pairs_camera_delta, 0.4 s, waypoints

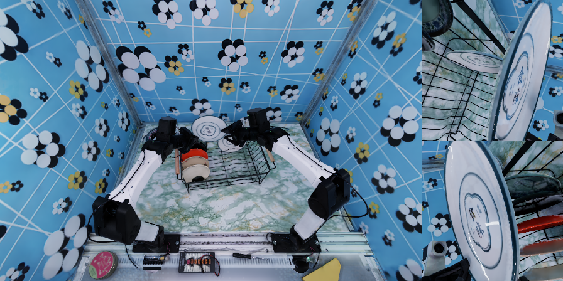R 65 -31 800, -73 -2 68, 43 75 49, 37. L -70 -10 802, 60 -13 79, 37 -83 -42, 4. Camera 882, -1 -64 -77

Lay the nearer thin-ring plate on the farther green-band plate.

R: position x=+19 y=+1 z=-13 rotation rx=+0.3 ry=+0.4 rz=-1.0 grip=+1 | L: position x=-5 y=-7 z=-6 rotation rx=+1.4 ry=+0.1 rz=-0.6 grip=-4
